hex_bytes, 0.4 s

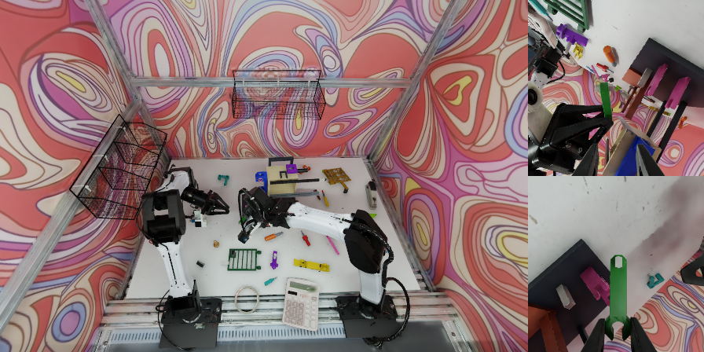R -55 766 438, -46 78 44, -74 -60 29, 20. L -148 756 452, 87 48 -13, -14 50 85, 30. Camera 890, 1 77 64, 100 -1 0

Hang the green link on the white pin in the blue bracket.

800800800800800800FFF80E80D8967FE7FA7E8ACA
